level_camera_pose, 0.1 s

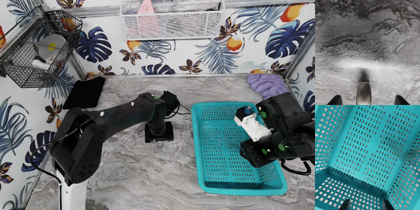R 224 504 210, -12 94 31, 93 0 36, 36. L -46 651 333, 2 100 2, 100 -2 4, 58. Camera 692, -7 78 62, 100 9 0
R556626302488594531593500536036 L488663333502600502600498504058

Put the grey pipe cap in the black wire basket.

R556626302488594531593500536037 L488667331499600499600501505058
